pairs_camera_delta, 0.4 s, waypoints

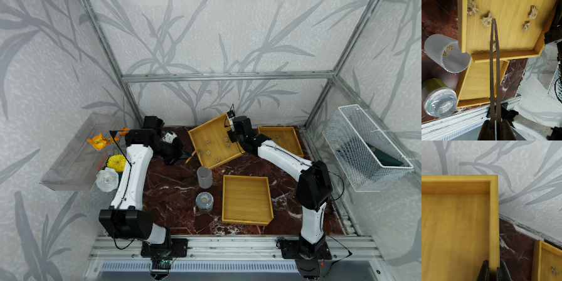R 125 -67 899, -12 -38 92, 90 -43 -6, 9. L -95 65 722, 68 27 68, 64 -68 -36, 8. Camera 888, -3 -64 -76

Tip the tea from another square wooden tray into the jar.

R: position x=-3 y=-16 z=-52 rotation rx=+10.4 ry=+2.5 rz=-2.1 grip=-9 | L: position x=+0 y=+0 z=+0 rotation rx=-0.1 ry=+0.0 rz=-0.1 grip=-8
